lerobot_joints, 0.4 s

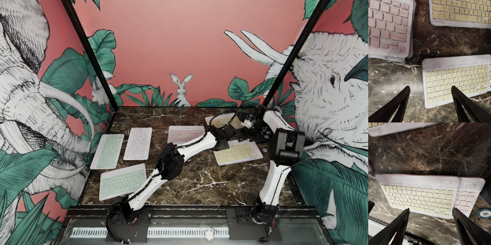R joints -8 120 99 -73 -14 -20, 390 -327 78, -3 24 -97, 16 -96 -24, 80. L joints -54 143 133 -60 -14 -64, 347 -142 73, 37 -15 -91, 15 -96 22, 78. Camera -132 60 869, 64 -1 -77, 0 -100 1
{"right_j1.pos": -8.3, "right_j2.pos": 120.3, "right_j3.pos": 99.2, "right_j4.pos": -72.7, "right_j5.pos": -13.6, "right_j6.pos": -20.0, "right_grip.pos": 88, "left_j1.pos": -54.4, "left_j2.pos": 143.4, "left_j3.pos": 133.3, "left_j4.pos": -59.7, "left_j5.pos": -13.6, "left_j6.pos": -63.9, "left_grip.pos": 86}

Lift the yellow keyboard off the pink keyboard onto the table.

{"right_j1.pos": -10.6, "right_j2.pos": 120.6, "right_j3.pos": 95.3, "right_j4.pos": -70.6, "right_j5.pos": -11.7, "right_j6.pos": -24.1, "right_grip.pos": 88, "left_j1.pos": -56.8, "left_j2.pos": 147.3, "left_j3.pos": 136.9, "left_j4.pos": -60.4, "left_j5.pos": -17.8, "left_j6.pos": -68.9, "left_grip.pos": 85}
